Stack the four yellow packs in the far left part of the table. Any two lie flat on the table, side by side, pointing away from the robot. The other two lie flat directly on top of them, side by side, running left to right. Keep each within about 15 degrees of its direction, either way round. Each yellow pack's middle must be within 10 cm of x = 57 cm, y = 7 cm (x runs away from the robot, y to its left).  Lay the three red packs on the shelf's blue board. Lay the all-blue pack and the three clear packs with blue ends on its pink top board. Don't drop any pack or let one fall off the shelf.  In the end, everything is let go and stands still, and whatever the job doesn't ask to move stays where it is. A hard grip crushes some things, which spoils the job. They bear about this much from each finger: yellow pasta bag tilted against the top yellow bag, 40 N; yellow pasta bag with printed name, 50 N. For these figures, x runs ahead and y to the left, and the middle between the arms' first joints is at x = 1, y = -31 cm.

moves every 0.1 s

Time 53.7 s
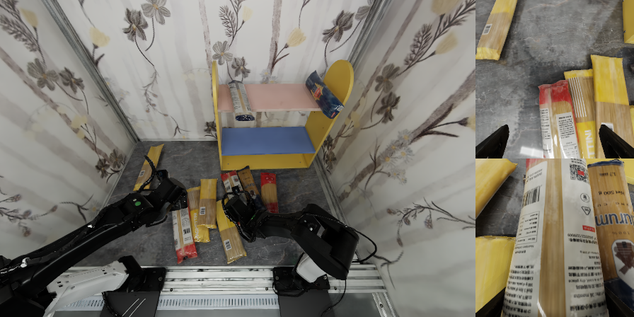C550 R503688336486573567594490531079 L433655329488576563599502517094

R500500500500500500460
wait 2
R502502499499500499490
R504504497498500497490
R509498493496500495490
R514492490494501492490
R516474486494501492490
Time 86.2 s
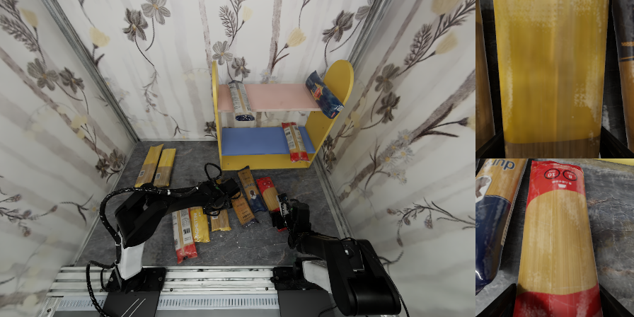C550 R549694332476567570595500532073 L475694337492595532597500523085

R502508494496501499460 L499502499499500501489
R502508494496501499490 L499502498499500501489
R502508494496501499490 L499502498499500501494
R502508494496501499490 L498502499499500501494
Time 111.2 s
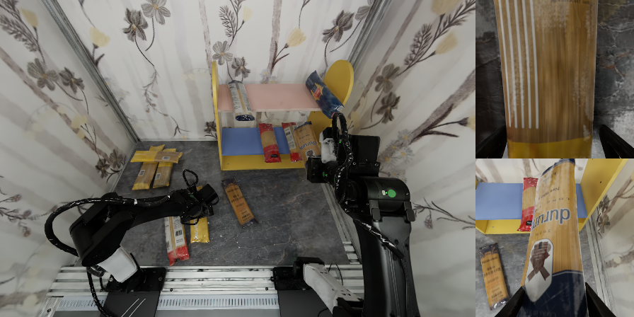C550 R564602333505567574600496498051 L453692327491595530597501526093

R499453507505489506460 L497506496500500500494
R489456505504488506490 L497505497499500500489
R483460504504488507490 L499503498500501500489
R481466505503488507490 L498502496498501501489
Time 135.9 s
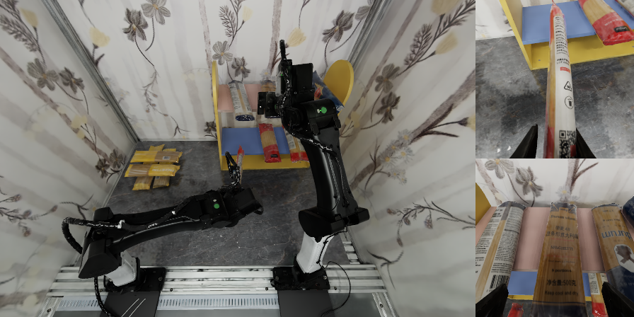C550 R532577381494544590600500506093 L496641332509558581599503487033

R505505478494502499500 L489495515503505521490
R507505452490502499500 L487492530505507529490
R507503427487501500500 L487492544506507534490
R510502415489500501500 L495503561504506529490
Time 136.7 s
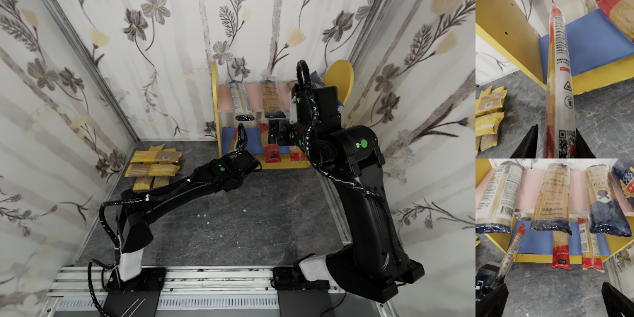C550 R538584350495556583600499506093 L492637365491553585592537486033

R522541479499497501500 L520521558494505503490
R527544479502497502500 L518523547493505502490
R528542476504495502500 L516526540492505502490
R528539475505496502500 L515532535492504501490
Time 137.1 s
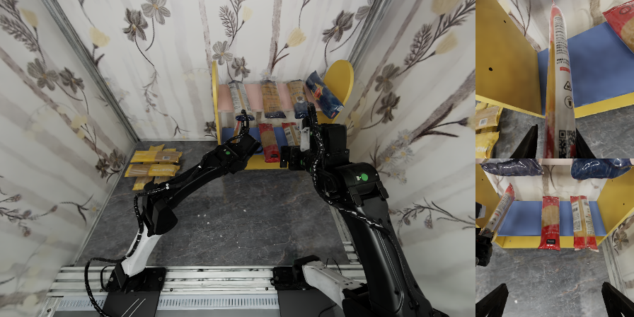C550 R550603342498560580600500503093 L495637382490552585592538487033

R527535477506497501500 L515538532492503500490
R519526485505497500500 L514539522493503500490
R513520490503498500500 L512538513494504499490
R505508496502498500500 L510532503493504500490
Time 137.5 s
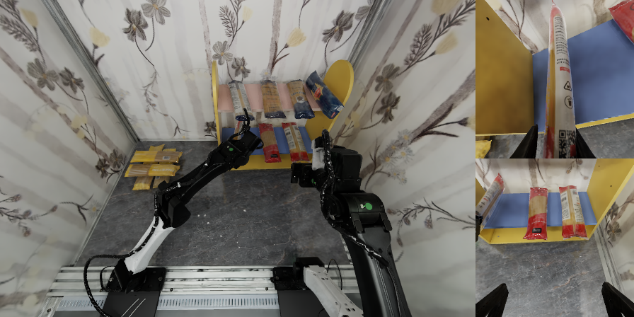C550 R559612336500558582600501499093 L496643389488554583592538488033

R500503498 L510525501494504499490
R498501498 L512517502497504498540
R497501497 L514517502498504498540
R498502497 L517519502498504498540
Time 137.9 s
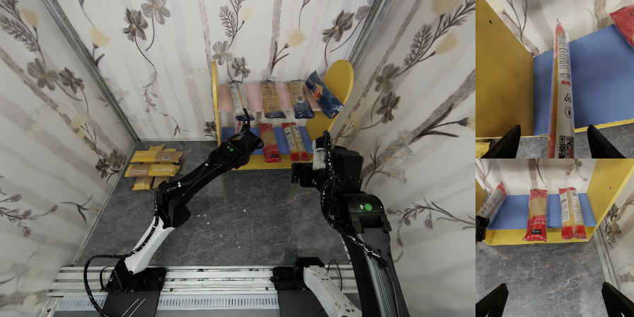C550 R559612337500557582600501500093 L496641390488551585593537491072

R497503496 L519528497495506500525
R497503496 L522537494493507502520
R498502497 L526547492491507503509
R499501498 L528553490489508505500
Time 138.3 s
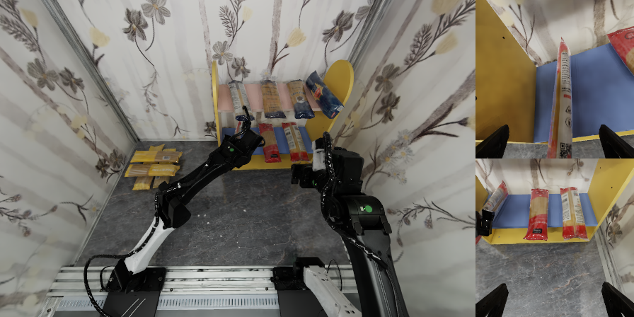C550 R559612336499557582600501501093 L499636391490545589594533494094

L528557491489508505500
L524565493487508506500
L521572494485508508500
L518573495484508508500
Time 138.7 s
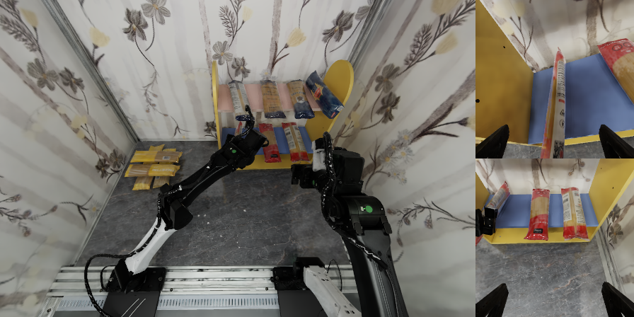C550 R559612336498557582600501502093 L502634390492542591595531495094

L516574495484507509500
L516571495484507508500
L516568494484507508500
L515567494484508508500
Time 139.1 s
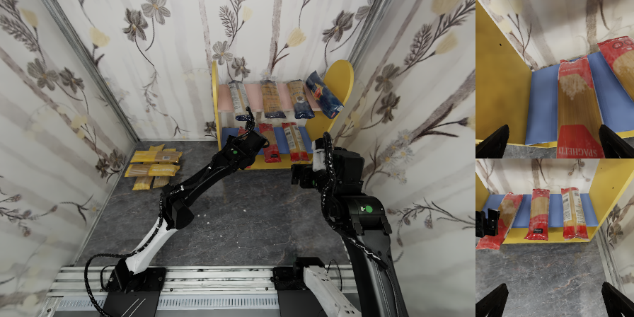C550 R559612336498557582600501502093 L503636390491542590595531495094

L514566493484508508500
L513562492485508508500
L511551494487507506500
L509534495490506503500
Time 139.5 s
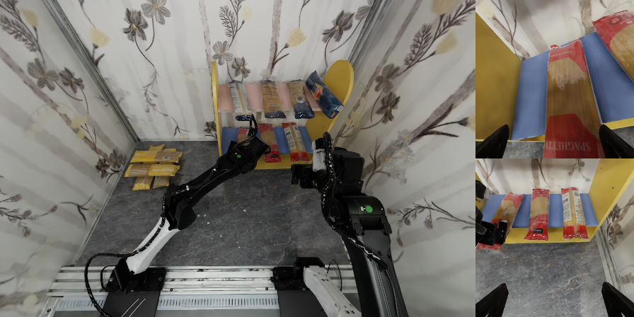C550 R559612336498557582600501502093 L505645389492547588593534490094

L506525496492505503500
L503523496492504504500
L501520497494503504500
hold
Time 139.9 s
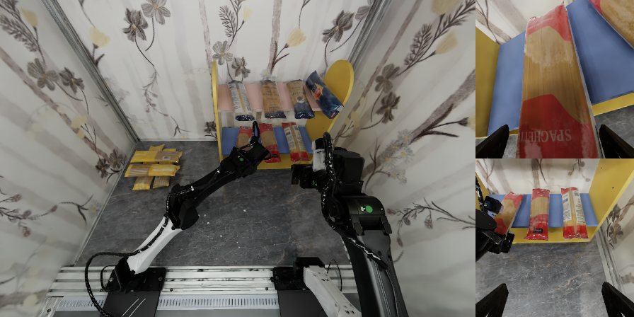C550 R559612336498557582600501502093 L506657387493557582590539481094

L499480503504499496500
L498474505506498495500
L499474505506498495500
L499475505506498495500
L499475505506498495500
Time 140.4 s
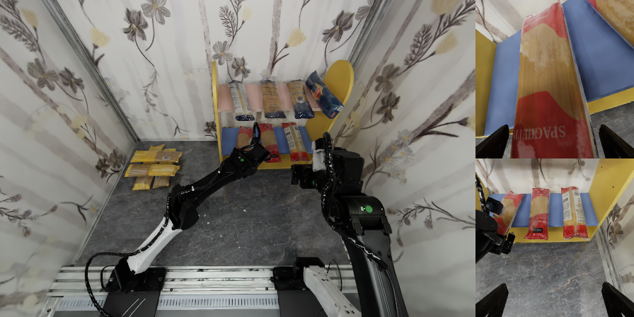C550 R559613336498557582600501502093 L507657387493557582590539480094

L498478504505498496500
L497480503504498497500
L498484502503499498500
L498491501
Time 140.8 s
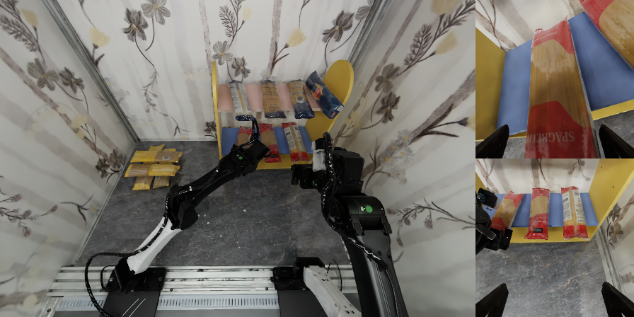C550 R559613336498557582600501502093 L507652388494554584592536483094

hold
L500505499
L500508499
L500508499
L500508499
L501499497501500499500
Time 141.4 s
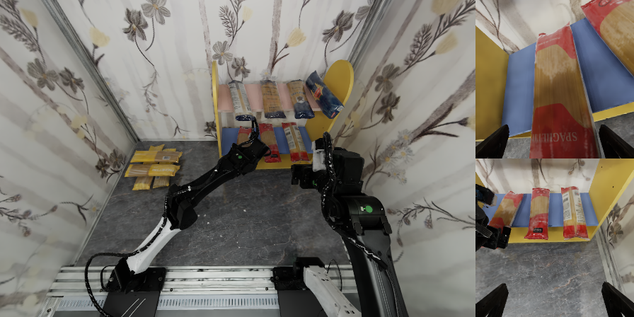C550 R559613336498557582600501502093 L506650388494553585592536484094

L502490494503501497500
L501478481504500492500
L502462471506500485500
L500455454505499478500
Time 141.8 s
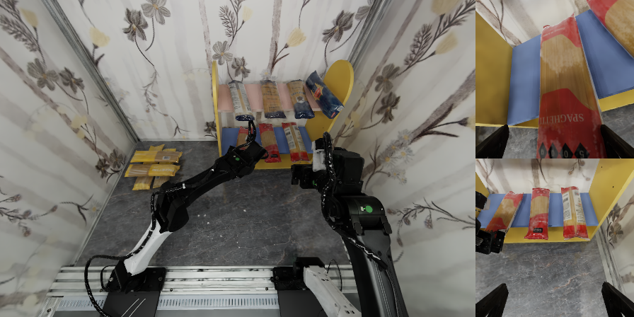C550 R559613336498557582600501502093 L503649382495554584593533484094

L502457441503498474500
L500469429498498474500
L499482424493498475500
L486497430490498480500
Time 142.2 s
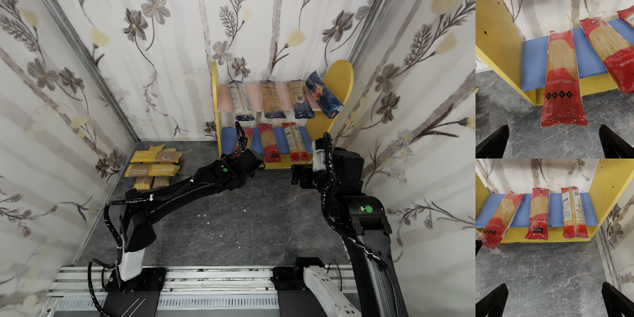C550 R559613336498557582600501502093 L500636360506553585598511486094

L475506438489499485500
L450512457488498493500
L433513473489497497500
L420514484489495500500
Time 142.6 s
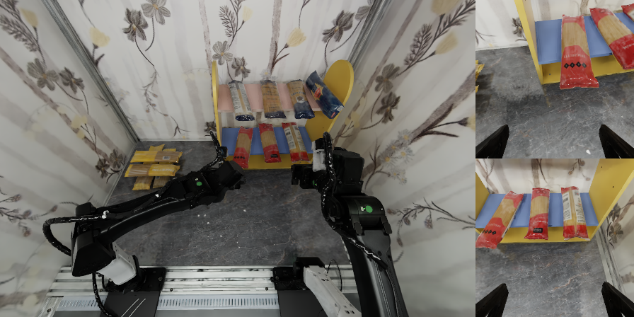C550 R559613336498557582600501502093 L482635347508558581599501490094

L414515489490495502500
L416517489489496502500
L419519487488499503500
L421520488488500503500
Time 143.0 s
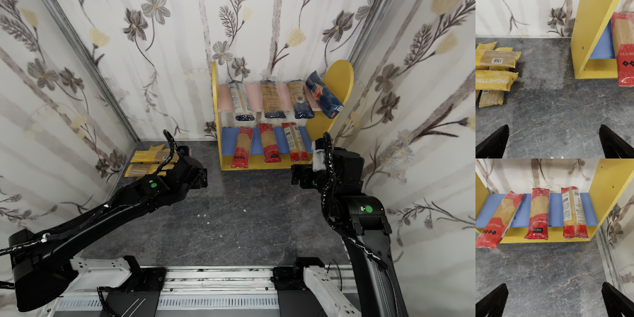C550 R559613336498557582600501502093 L451635345500562579600498502094

L422520488487502503500
L425520489488502503500
L427519490488502502500
L438519491489501502500
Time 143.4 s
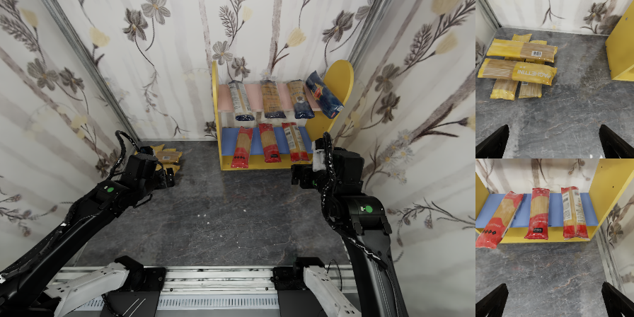C550 R559613336498557582600501502093 L420635343491565575599499513094

L448518493490501501500
L467517495491501501500
L478516497492500500500
L494514498493503500500
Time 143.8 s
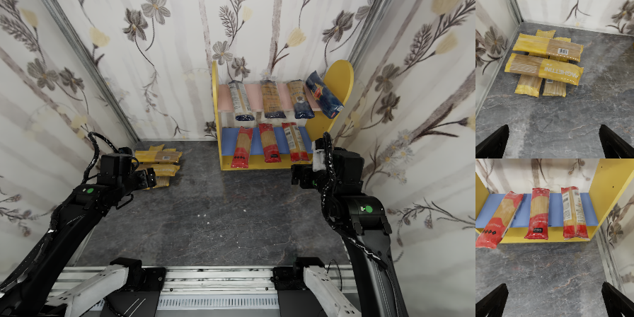C550 R559613336498557582600501502093 L405636342484568572598501521094

L502513499494504499500
L506513499495505499500
L506513499495504499500
L506512499495504499500
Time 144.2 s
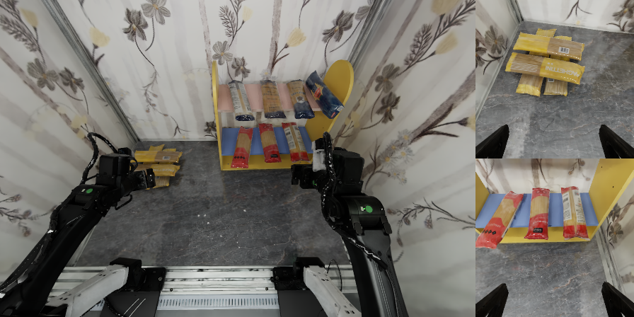C550 R559613336498557582600501502093 L404636341485568572598501520094

L506511500495504498500
L505511500495503499500
L504510500496502499500
L502507500497501500500
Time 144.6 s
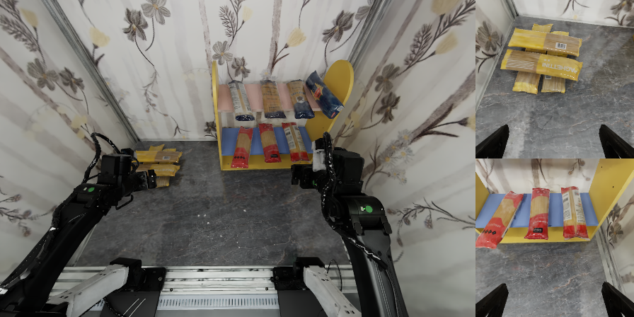C550 R559613336498557582600501502093 L405639341487571570598501517094

L501504500
hold
hold
hold
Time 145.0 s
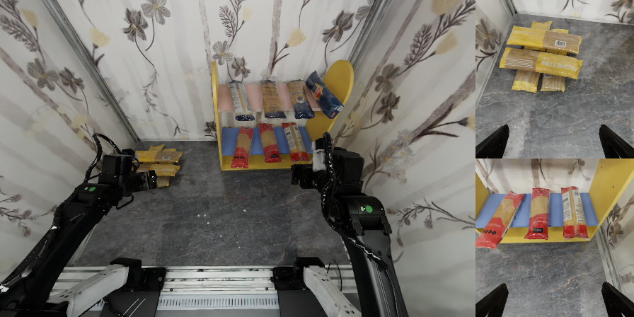C550 R559613336498557582600501502093 L406639341487571569599501517094

hold
hold
hold
hold
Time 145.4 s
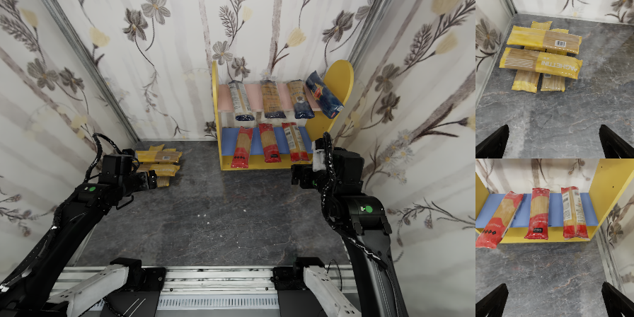C550 R559613336498557582600501502093 L406639341487571569599501517094

hold
hold
hold
hold
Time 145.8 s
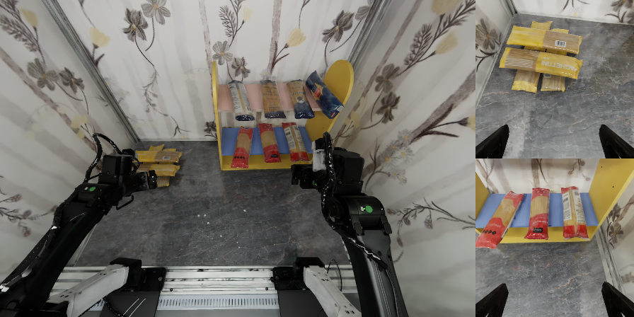C550 R559613336498557582600501502093 L406639341487571569599501517094

hold
hold
hold
hold
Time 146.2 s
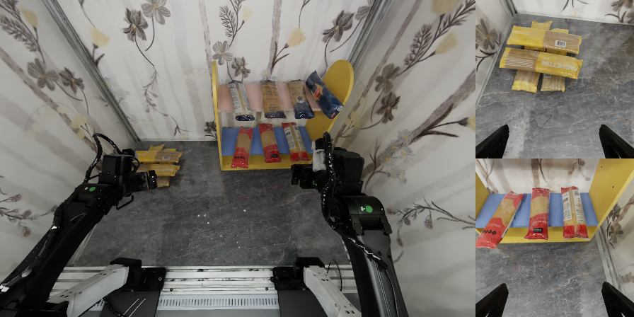C550 R559613336498557582600501502093 L406639341487571569599501517094

done
